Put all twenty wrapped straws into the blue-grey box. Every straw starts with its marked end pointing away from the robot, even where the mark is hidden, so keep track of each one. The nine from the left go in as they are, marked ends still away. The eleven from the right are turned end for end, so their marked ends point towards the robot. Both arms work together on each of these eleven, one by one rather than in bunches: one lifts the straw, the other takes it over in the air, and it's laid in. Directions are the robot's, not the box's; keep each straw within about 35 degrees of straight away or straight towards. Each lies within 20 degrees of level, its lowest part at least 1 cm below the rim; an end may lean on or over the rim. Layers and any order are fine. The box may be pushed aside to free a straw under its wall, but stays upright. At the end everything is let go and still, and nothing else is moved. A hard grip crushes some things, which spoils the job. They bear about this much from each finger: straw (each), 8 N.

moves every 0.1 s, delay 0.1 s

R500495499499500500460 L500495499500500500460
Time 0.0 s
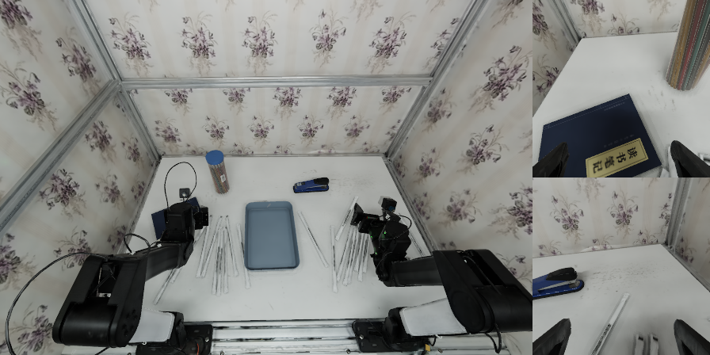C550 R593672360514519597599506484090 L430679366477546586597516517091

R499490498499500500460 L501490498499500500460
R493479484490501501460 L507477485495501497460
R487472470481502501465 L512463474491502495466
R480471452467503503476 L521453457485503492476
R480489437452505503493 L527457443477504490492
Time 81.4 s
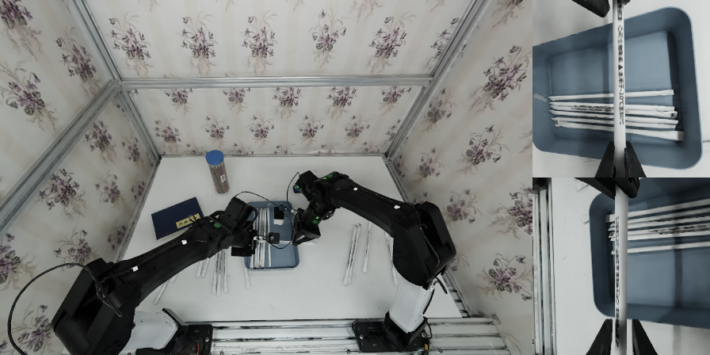C550 R523677330456585472504533594016 L493679333544586527494532406007

R532486503500503499500
R538488501501513499500 L501500500500497500500
R541493497502521498500 L501500500499495500500
R546499496504534496500 L505500500497483500500
R548501502507545495500 L507500500495471501500
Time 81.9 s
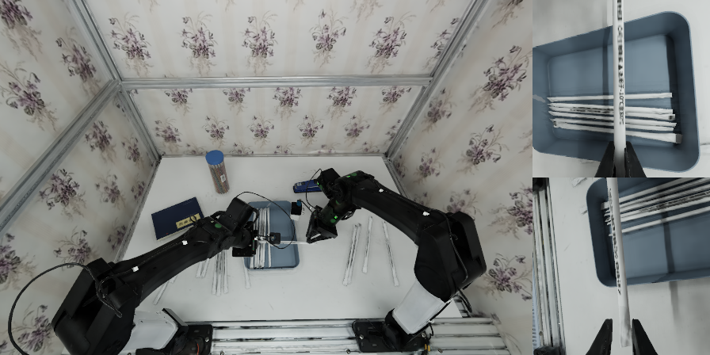C550 R536673329452585480518532593016 L494679332544586527497531405007

R552509508509554494500 L511501502492457500500
R554515513509558493500 L511499506491446498500
R555523516509561492500 L510497510492438496500
R556527518508562491500 L509498510493434495500
R559528518507563489500 L507500508493432493500
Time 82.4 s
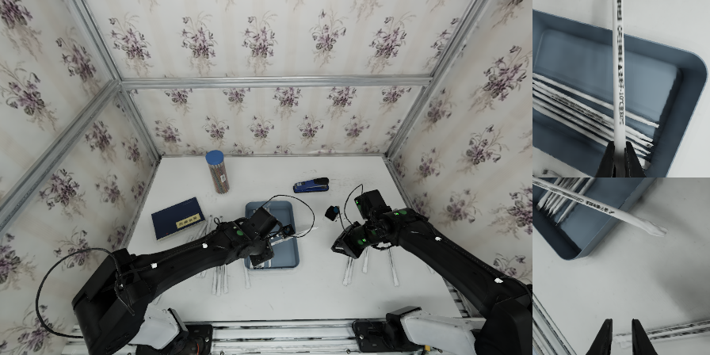C550 R556677324458589517573521565016 L501682329529590533542519411007

R562527519507564489500 L506501508494431492500
R564526518506565488500 L505501507496432491500
R565526515505565487500 L505501506498432491500
R559523514505558488500 L502501505500441492500
R553521512505551489500 L498501504501449494500
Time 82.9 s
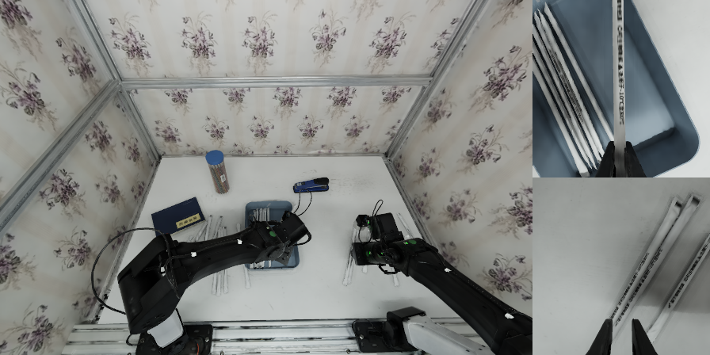C550 R577690324493593537600508500016 L510685328510592538593505463007

R540515511504537491500 L493498505503464498500
R529509510504526493500 L491496506503476500500
R519502510505516495500 L490494506504486502500
R513501508504511496500 L490494506504492503500
R511502505503507496500 L492494506504495504500
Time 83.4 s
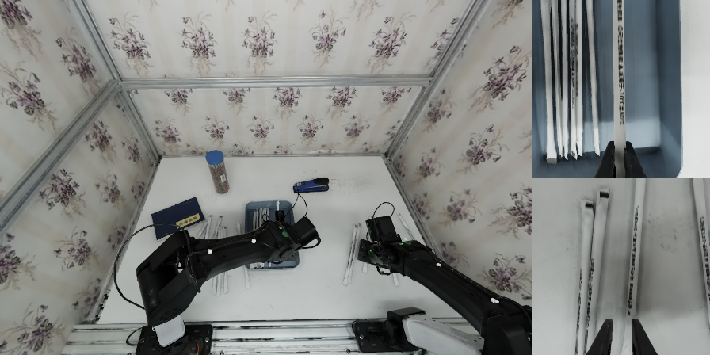C550 R587695326512592536594501466016 L511686327502592539600498498007

R509502504502505496500 L492494506504497505500
R509502503501505496500 L494495505503498504500
R508501504501504497500 L495497504502499503500
R507501503501503497500 L497499502
R505500503501502498500
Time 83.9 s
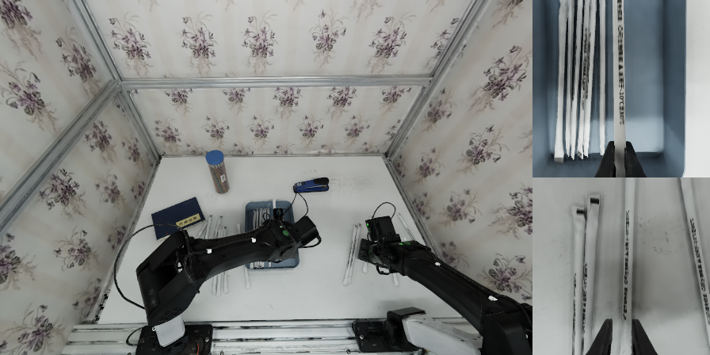C550 R588695326515592537593500462016 L510685329499591542600501502007

R503500502
hold
hold
hold
hold
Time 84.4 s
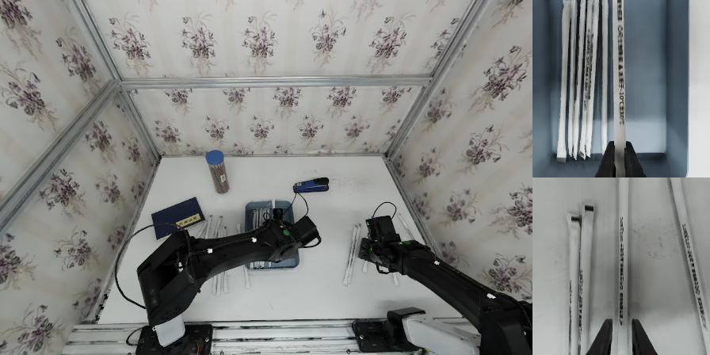C550 R590695327517591538592499461016 L509685329497591542600502502007

R500504499500500500508 L498515500
R500507499500500500508 L495530499
R501511500499500500505 L492539498
R501512501 L492541498
R500510502 L497527501
R499507503 L501516503
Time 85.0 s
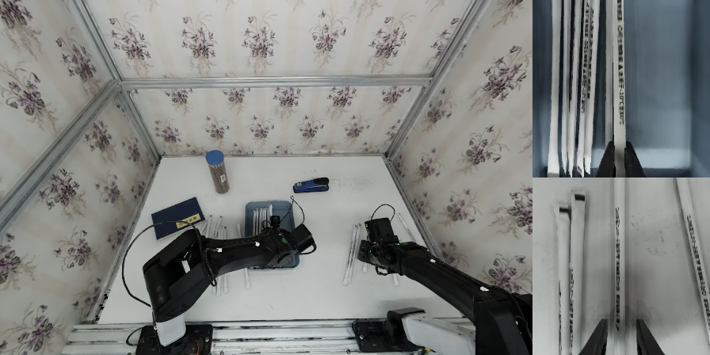C550 R590698326518592536592498460024 L507694328495591541600504502007

R498504503 L501507503
R498503503 L499506502
R499502501 L496506500
R499502500 L495506499
R499502499 L495507498
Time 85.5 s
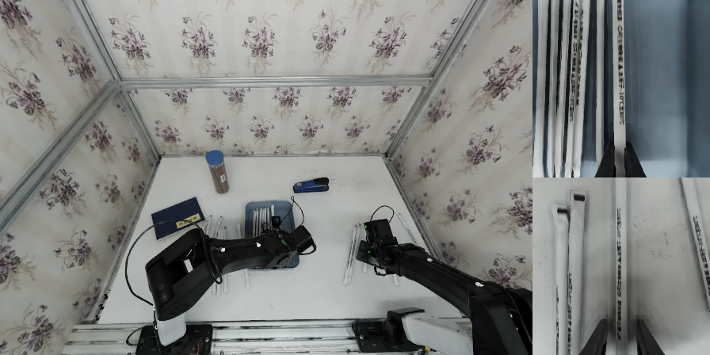C550 R590700327518591538592499460024 L508696329498590543600501502007

R499502499 L494507498
R499502498 L495505498
R499502498 L498503499
R499502498
R499502498
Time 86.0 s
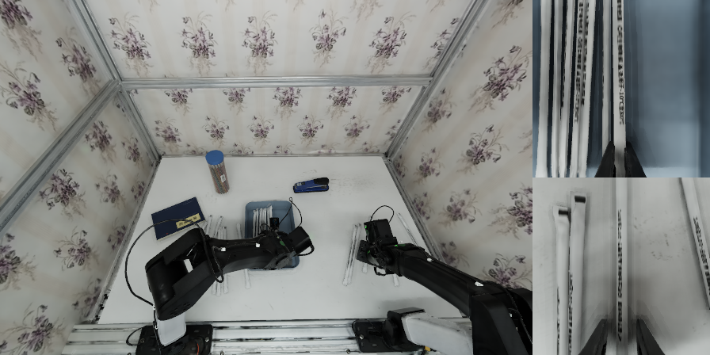C550 R590700328518591538592499460024 L507698329497591542600502502007

R499502498
R499502498
R499502498
R500502498
R500502498
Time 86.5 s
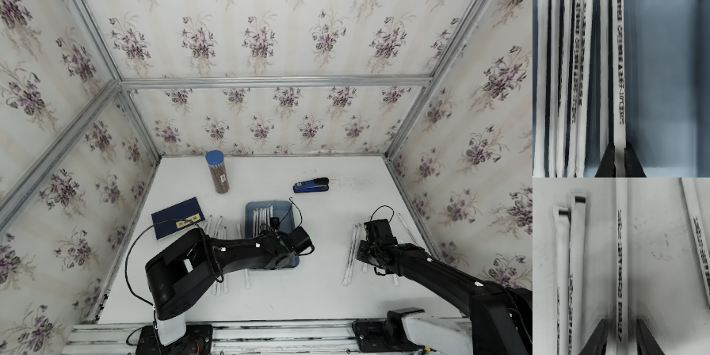C550 R590700328518591538592499460024 L507698329498591542600502502007

R500501499 L499500500500499500510
R499501500 L499500500500499500510
R499501500499499501484 L499500500500500500506
R499501500499499501484
R500500498499499500492
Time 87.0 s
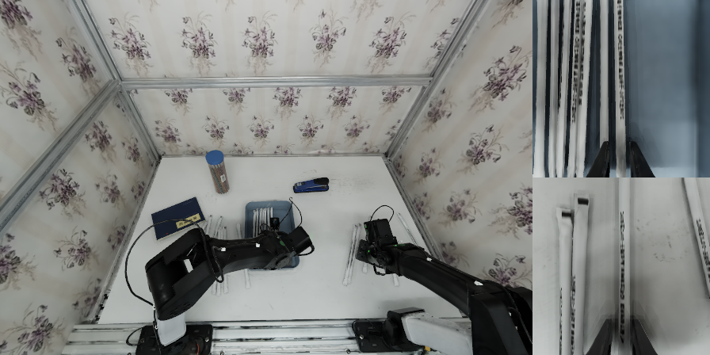C550 R590700328517591539592500460011 L507698329498591542600502502017

R502501496
R502501496
R502501496
R501489497 L500487500500502500500
R501477497 L499474500500505501500
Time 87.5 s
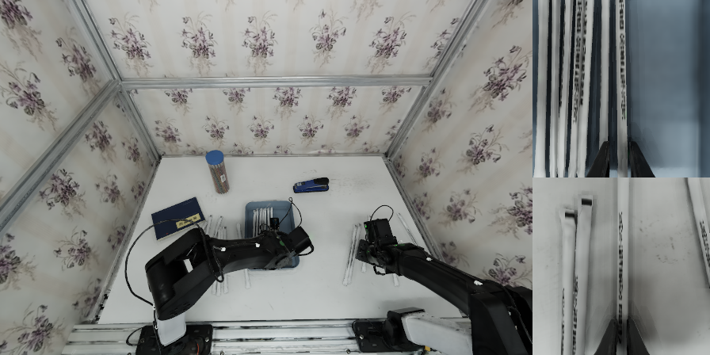C550 R589700328517591539592500461007 L507698329498591542600502502017

R494455500500494501500 L494451500501517503500
R486436506503489502500 L493428502502528504500
R467433511505476506500 L490423503504542505500
R453443507504464508500 L486433502504552508500
R438467501501452510500 L481461498505558512514
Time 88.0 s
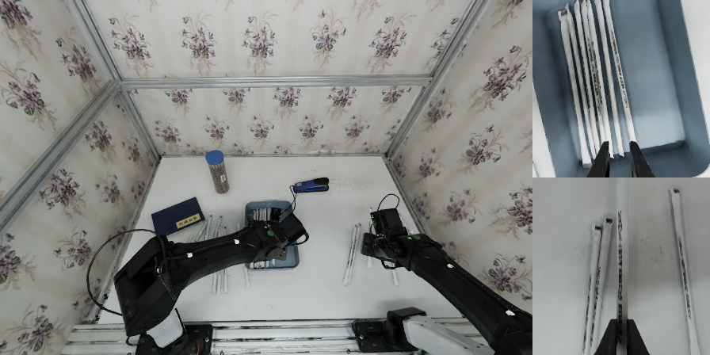C550 R586684328511591540596500472007 L503680330505590543597506476017

R430481501500445511500 L480483496506562514514
R424486504500441513500 L482496494508565514507
R421485508501439514500 L488495497510566510500
R419482510502438516500 L494489500513567504500
R418480510502437517500 L496486501515567501500
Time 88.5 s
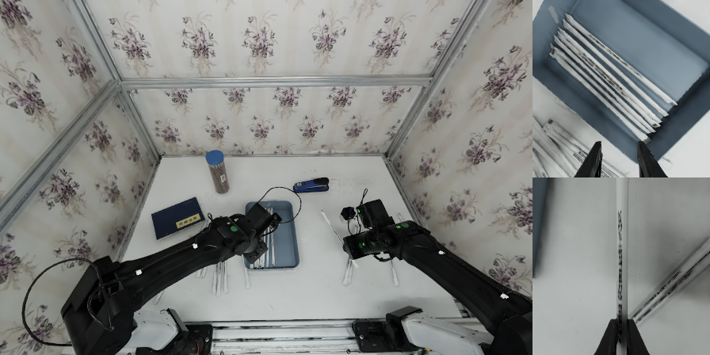C550 R563682327477594525593513536007 L490677330519591536557520420030

R418480508500437517500 L500486501515560498500
R418481504498437516500 L504486499514553497500
R424482500496441515500 L510487498511539496500
R430483496495444514500 L512487497508527495500
R447484492495456511500 L513487498506517495500
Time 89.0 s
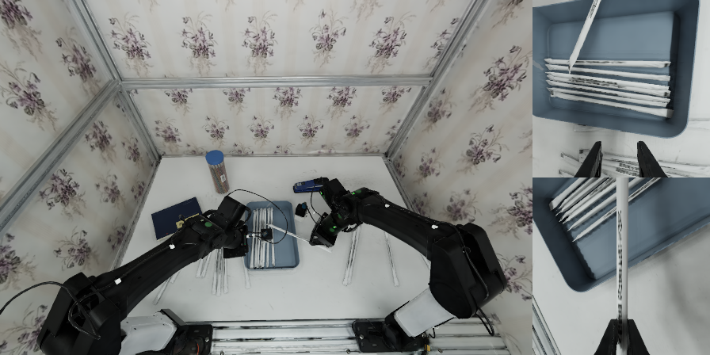C550 R535681332457590491542528587007 L485676331536589528504528404030

R461485490496466509500 L511488499505510495500
R477485488497478507500 L513493502504506495500
R485486491498487506500 L516497504504504495500
R489487493499493506500 L518504505503503495500
R489489495499496506500 L520510506502502496500
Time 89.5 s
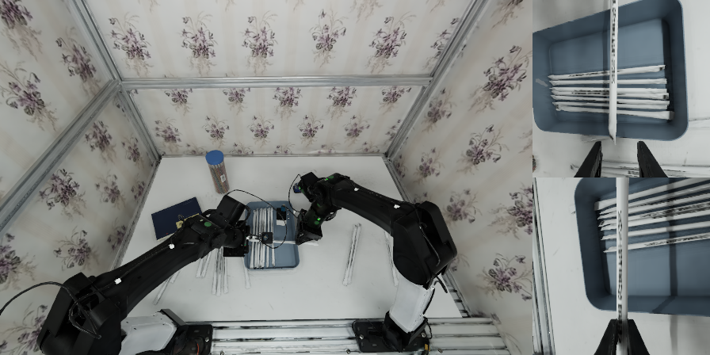C550 R526680331460587473509533594007 L487676331541587527495532405030

R488489497500497506500 L518511505501502497500
R487489498500498505500 L516508505
R489490499500498505500 L511502504
R492493500500499504500 L509500503
R497497500 L507500501
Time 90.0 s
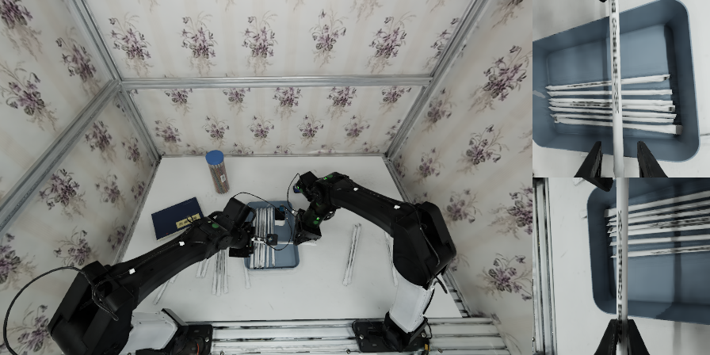C550 R523678330457586472505534594007 L491679333542586527493533406030

L506500501
L505501500
L505501500
L504500500
L503500500
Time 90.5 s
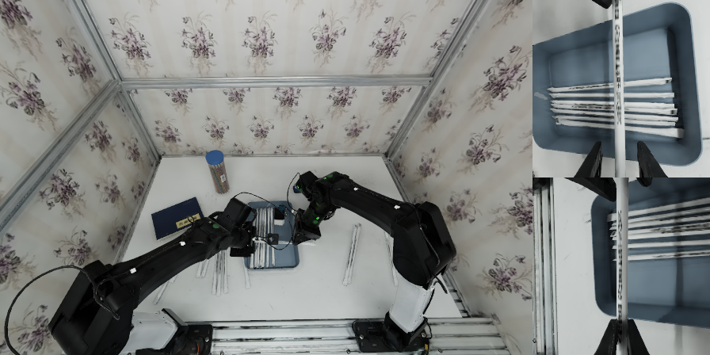C550 R523677330456585471504534594007 L492679333543586528494533406030

L502499500
hold
hold
hold
hold
L501500500500500500478
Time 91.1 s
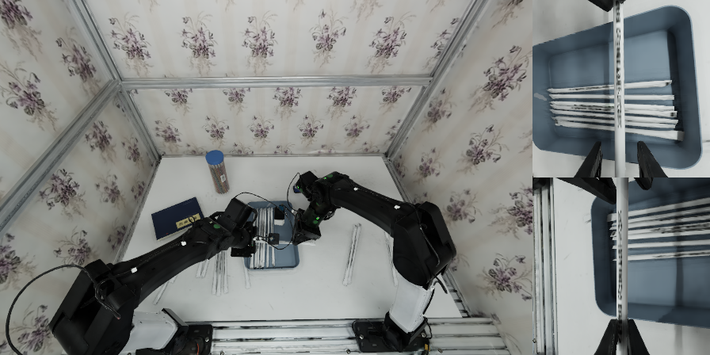C550 R523677330456585471504534594007 L493679333544586528495533406030

L500500500500500500478
L500500500500500500489
hold
hold
hold
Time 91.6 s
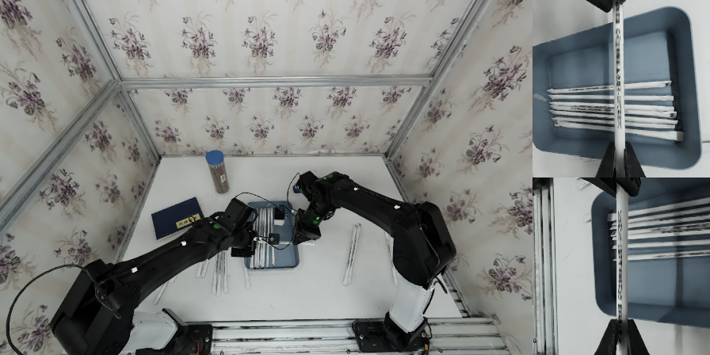C550 R523677330456585471504534594007 L493679333544586527494533406006

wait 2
R500500501500500499510
R500501501500500499510
R500501501500500499506
R501501499
R501501499
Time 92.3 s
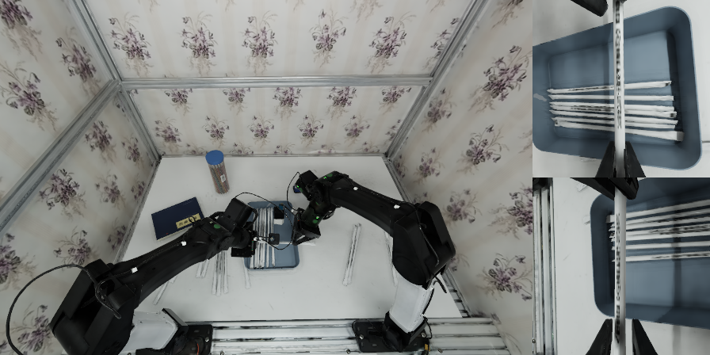C550 R523677330456585471504534594016 L493679333544586527494533406006

R501501499
R507498500
R512495502
R522490503501502500500
R529485505502503500500
R532484502504513500500 L501499500499497500500
R532485497506520500500 L502500500499495500500
